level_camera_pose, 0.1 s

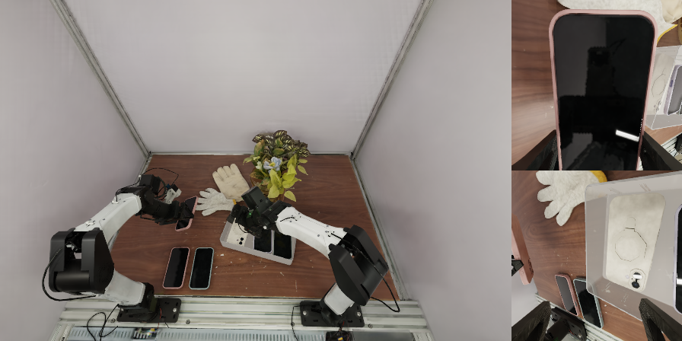R -79 753 380, -56 80 24, 78 60 -20, 85. L -305 773 419, 47 87 16, 88 -47 -3, 74. Camera 880, -2 76 65, 100 2 0
R480688345444580524578560480085 L424693355547587516588453497074

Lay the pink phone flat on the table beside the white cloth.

R481696346463592516588540475085 L418701353532593517595468498033
